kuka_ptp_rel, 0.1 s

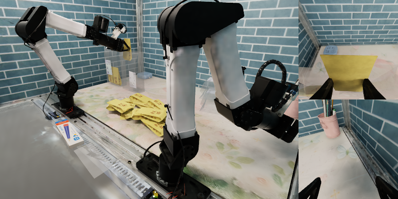R joints -32 86 22 42 -15 0, 347 -468 96, 89 -26 -37, -31 -95 -10, 92. L joints 8 67 49 -4 10 3, 389 325 255, 93 -5 -36, -5 -100 1, 50. Camera -292 -502 377, 67 63 -39, 68 -73 0

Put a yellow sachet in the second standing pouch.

L: PTP_REL {A1 0.16, A2 0.06, A3 -0.02, A4 -0.07, A5 0.39, A6 0.09}
L: GRIP(38.6)
